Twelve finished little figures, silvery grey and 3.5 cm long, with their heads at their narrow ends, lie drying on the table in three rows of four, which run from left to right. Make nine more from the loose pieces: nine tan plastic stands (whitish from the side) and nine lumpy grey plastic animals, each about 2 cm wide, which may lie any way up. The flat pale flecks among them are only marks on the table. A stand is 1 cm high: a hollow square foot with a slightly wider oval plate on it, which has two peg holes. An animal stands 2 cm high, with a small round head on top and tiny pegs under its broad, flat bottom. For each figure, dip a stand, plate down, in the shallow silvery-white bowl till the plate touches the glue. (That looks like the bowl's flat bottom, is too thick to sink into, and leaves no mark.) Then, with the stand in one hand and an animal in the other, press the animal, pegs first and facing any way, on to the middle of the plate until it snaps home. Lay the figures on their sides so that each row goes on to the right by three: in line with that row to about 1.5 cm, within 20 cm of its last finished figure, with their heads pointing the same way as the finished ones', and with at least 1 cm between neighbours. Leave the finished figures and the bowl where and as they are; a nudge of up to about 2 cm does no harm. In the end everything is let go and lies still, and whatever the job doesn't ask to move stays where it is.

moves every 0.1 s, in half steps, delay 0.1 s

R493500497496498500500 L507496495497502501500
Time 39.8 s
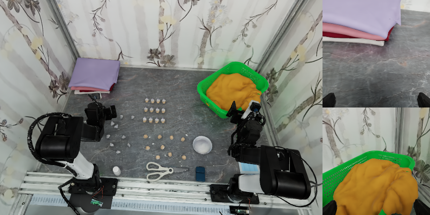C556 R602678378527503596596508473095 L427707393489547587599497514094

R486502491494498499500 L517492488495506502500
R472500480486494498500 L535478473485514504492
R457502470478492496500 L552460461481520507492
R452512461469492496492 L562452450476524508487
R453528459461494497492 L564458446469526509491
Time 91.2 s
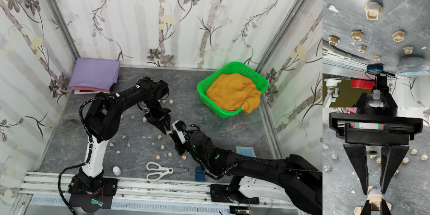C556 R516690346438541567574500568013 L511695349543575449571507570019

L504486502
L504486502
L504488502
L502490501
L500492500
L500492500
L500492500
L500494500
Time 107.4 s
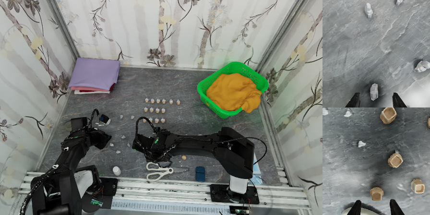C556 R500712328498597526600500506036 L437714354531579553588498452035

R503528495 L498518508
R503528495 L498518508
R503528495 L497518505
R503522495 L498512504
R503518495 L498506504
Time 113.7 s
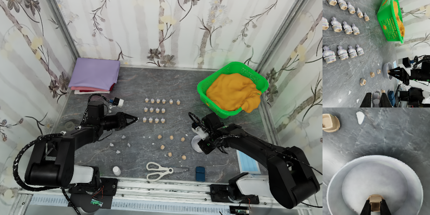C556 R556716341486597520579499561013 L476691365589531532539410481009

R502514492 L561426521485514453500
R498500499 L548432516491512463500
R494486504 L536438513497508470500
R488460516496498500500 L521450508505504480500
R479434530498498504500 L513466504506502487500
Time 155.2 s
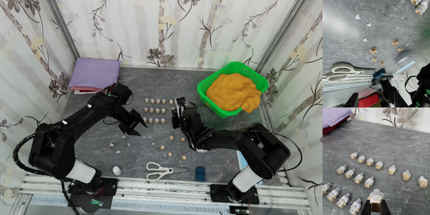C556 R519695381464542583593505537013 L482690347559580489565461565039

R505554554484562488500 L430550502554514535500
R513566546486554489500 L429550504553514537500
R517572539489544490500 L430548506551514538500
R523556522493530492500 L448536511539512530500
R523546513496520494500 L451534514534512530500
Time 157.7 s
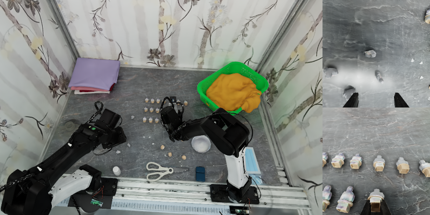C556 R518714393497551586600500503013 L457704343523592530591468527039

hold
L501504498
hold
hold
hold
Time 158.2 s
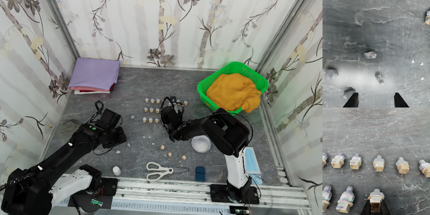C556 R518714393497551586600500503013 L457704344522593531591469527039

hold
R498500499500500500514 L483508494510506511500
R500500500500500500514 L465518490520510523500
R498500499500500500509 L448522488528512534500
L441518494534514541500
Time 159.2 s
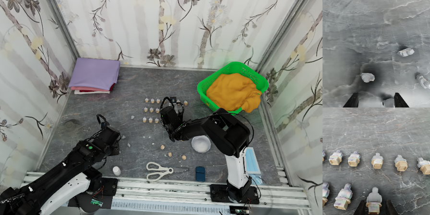C556 R518713392498554584600498503026 L445712339501588548599493510039

R479442419473474482500 L483492512510498511500
R479476405464468478508 L489492508508498506500
R483502392458466473508 L494492508506498505500
R486512387456462472509 L495492506
R484510386458460473505 L495494506
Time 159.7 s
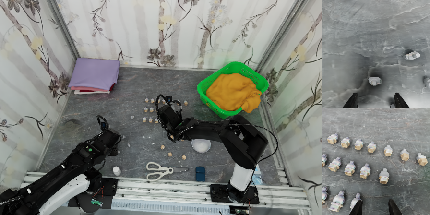C556 R514704379492565576598492517034 L443712340497585552600498509039

R487504389459460476500 L496494505
R487500394459458478500 L498496504
R489498395459458480500 L499496502
R489498395460456481500
R489500395460454483500
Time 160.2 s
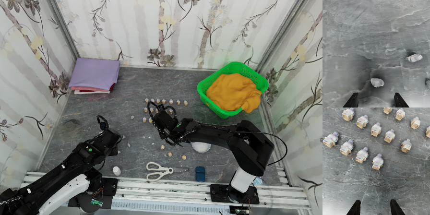C556 R510705362487581557590486540037 L442711340495585553600500510039

R492500401463456484500
R499500420470464488500
R501504429471464491500
R501506438470464492500
R499506446474466494500
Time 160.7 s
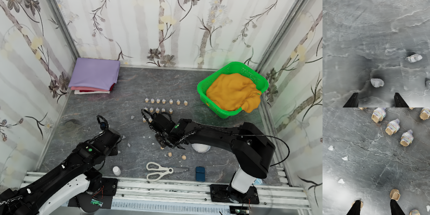C556 R507706350484591539579488560037 L442711340495585553600500510039

R498508454476470495500
R499512460478472496500
R502516463478474496500
R504520464478474494500
R507522468481478493500
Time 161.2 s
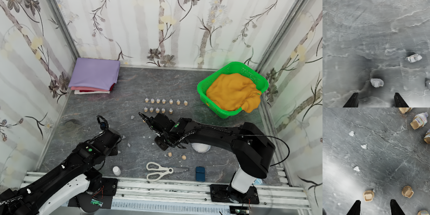C556 R505707345479594528570494572037 L442711340495585553600500510039

R508522470481480493500
R508520470480480495500
R508516475482484496500
R509512478487488496500
R508508479488490497500
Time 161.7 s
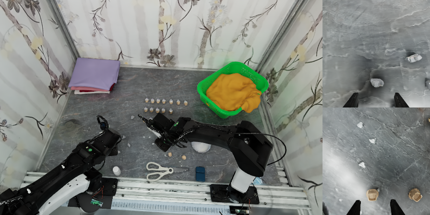C556 R505710343478595521564498577037 L442711340495585553600500510039

R508508479489492495500
R510508480489494495500
R510508480489494495500
R509506482491494496500
R506506487495496497500
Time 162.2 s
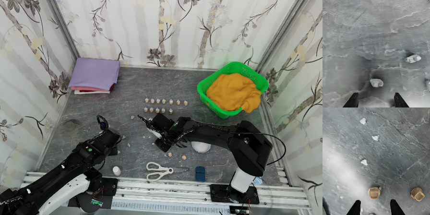C556 R506710342479596518562499579037 L443711340495584553600499510039

R503502493
hold
hold
hold
hold
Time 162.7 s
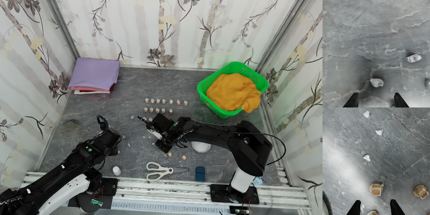C556 R506711341479596516561500579037 L442711340495584553600500510039

R501516503 L500508509
R499528502 L499516515
R499534502500502500500 L500518518
R502538501 L502526514
R502534501 L506530512
R499528502 L504534506
R499526502 L503534504
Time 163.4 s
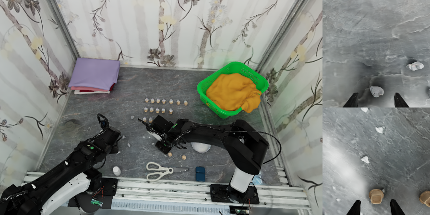C556 R506715341480597516561500579037 L442713343494584554599500511039

R499520502 L503534504
R502516501 L502534501
R502512501 L501534498
R503510499 L502526496
R504510500 L502520496
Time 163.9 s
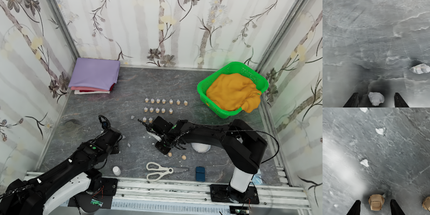C556 R506717341479596516561500579037 L442716344494584554599500511039

R505510498 L500518496
R504510500 L500520496
R502506501 L499520493
L499520493
L497516492
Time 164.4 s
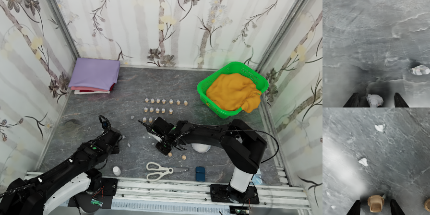C556 R506718341479597516561500579037 L443717344495584554599499510039

L499508497
hold
hold
R501500498500502500495 L500500500501500498495
R501500498500502500495 L500502500500498500495
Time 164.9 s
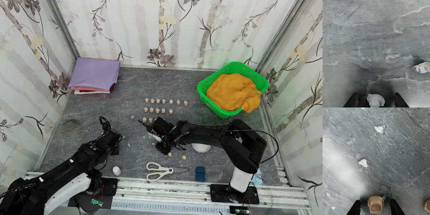C556 R506718341479596516561500579037 L443718343496584553600499509039

R501500498500500500490 L498502499500498500490
R500498500500500500490 L500500500500498500490
R500498500500500500490 L500498500500498500490
R500498500500500500490 L500498500500498500490
R500498500500500500490 L500498500500498500490
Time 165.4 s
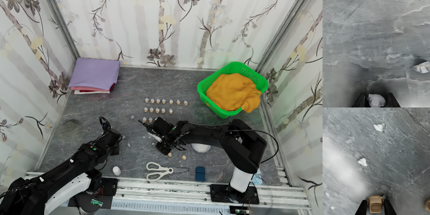C556 R506718341479597516561500579020 L443719343496585553600499510022

R500498500500500500491 L497498501500498500490
R500498500500500500493 L497498501500500500490
R500498500500500500494 L497498501500500500495
R500498500500500500495 L500498500500500500495
R500498500500500500495 L500500500500500500495
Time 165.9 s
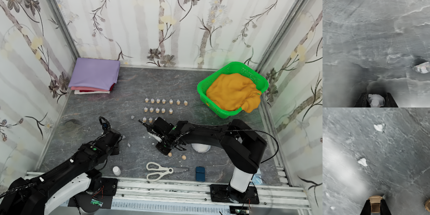C556 R506718341479597516561500579013 L443719343496585553599499510020

R500498500500500500505 L500500500500500500505
hold
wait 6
R500484500 L502488501499500497500
R502470501 L504476502498500495500
R511434501500502500500 L510456503493498483500
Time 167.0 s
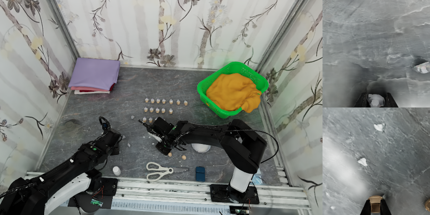C556 R507718341480597516561500579013 L442719343495585553599499511020

R515400505501504503500 L517436506488498470500
R539390510505508504500 L528430507482498458500
R564400511503510504500 L538438500476500453500
R589444505500510500500 L551464496473504456500
R597476502497508496500 L558480495474506458500
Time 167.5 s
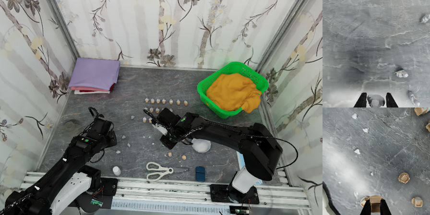C556 R513702343479596518566500575013 L444706347509587549596480519020

R598502499496504494500 L560492496474504461500
R594506499497502496500 L561490503476500462500
R589502501498502499500 L561486512479498461500
R585498503502502501500 L562484519482496460500
R582502504502502501500 L563484522482494460500
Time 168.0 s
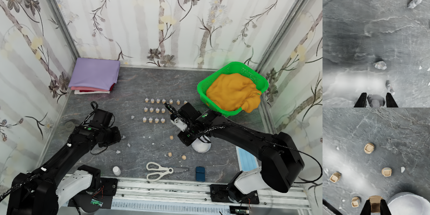C556 R533701345482597519573500568013 L453707346526591532591466524020

R582510504502504501500 L566480525482494460500
R577516502500502500500 L564476529483494461500
R564534500500502500500 L566472530481494457500
R551552500502502501500 L569468527475494455500
R530562497 L572462526470494452500
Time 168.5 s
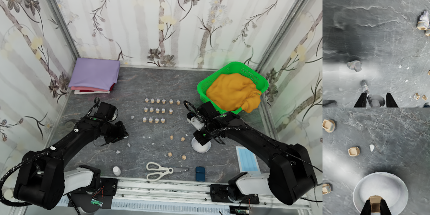C556 R549703347485597520579500562013 L461707349540589521583455534020

R512560497505496504500 L573458524466494450500
R502542496508494506500 L571458519462494450500
R501534494510494507500 L569458513459494451500
R503526488509496504500 L568458506454496453500
R504518487509496504500 L567456504451498454500
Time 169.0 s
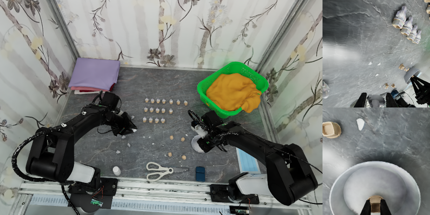C556 R555715342486597518580500560013 L473702356561579506567445550020

R503514488507496503500 L564456500450498456500
R505516485 L563456497449500458500
R502504492 L553460492455500465500
R496490498496496498500 L543464490461502470500
R490464511497494501500 L528472483473502478500
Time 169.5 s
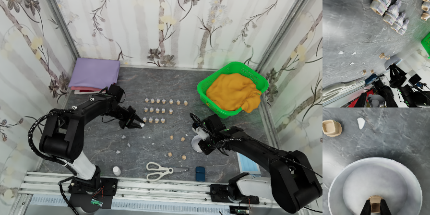C556 R556716342484596523580499560013 L482697360575565490554447565020

R484436523499494502500 L520476481479502483500
R479430530502494505500 L516482481484502488500
R478430527509492513500 L514484485487502489500
R477436520512488521500 L513484486489502490500
R475434519519484529500 L513484486489502490500
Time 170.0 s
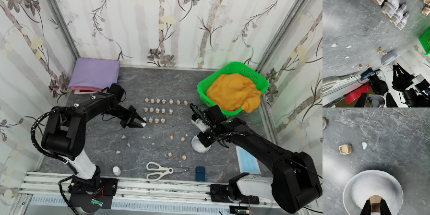C556 R553705347480595525579500561013 L484696359578561487552448568020

R465422527528482538500 L512486488491502491500
R460420532535480543500 L514486494492502494500
R456420536540478546500 L516486499494500495500
R456424536543478545500 L530476508493500497500
R456430532543478545500 L540466513493500497500
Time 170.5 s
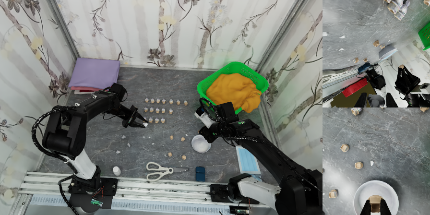C556 R550694350462585535575507565013 L486693358580557483551449570020

R456430532543478545500 L558450519490500493500
R455426534544478546500 L567442521486500491500
R458424533547480545500 L568442520482498491500
R458422531548480543500 L567442521479498492500
R465432526541484535500 L547460514480496495500
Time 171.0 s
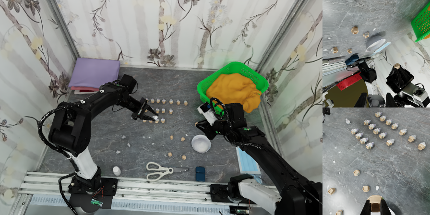C556 R545685355440565547568511572013 L498684362582553479550450571020

R467428526541484535500 L547458514480496495500
R470426525543486536500 L551456514478498494500
R474434521538488532500 L546460515483498494500
R475430519540488533500 L550456515482500491500
R474422521543488536500 L550454515479500492500
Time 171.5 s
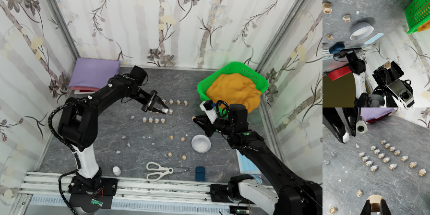C556 R541678359427544552562511578013 L509674365585546474548455576020

R478432518538490532500 L546460515483500494500
R479434516538492532500 L546462511485500495500
R481434515537492529500 L537468507485500495500
R482438514536492526500 L536468508485500495500
R484440510533492523500 L531474509487500496500
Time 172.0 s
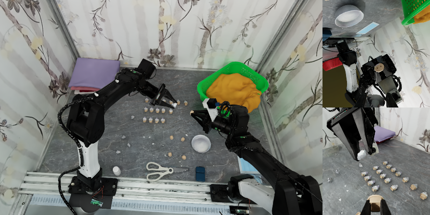C556 R538671362419521555558509581013 L519666368586539469547461580020

R483436507536494526500 L532474507488500497500
R480432508541494531500 L538472505488500497500
R483438507537494529500 L532476502493500497500
R486438502535494524500 L524484501495498497500
R490438493532496517500 L512492503
